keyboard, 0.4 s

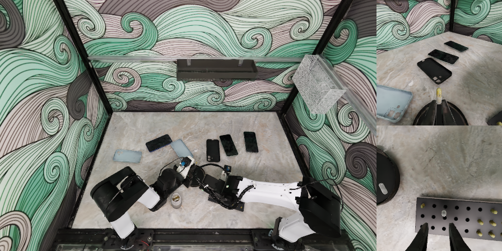R 149 844 318, 5 91 41, 97 6 -25, 27. L 29 793 418, 67 22 71, 72 1 -69, 9. Camera 908, 0 77 64, 100 0 0

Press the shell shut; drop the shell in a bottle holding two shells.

R> f12 w1 L> x2
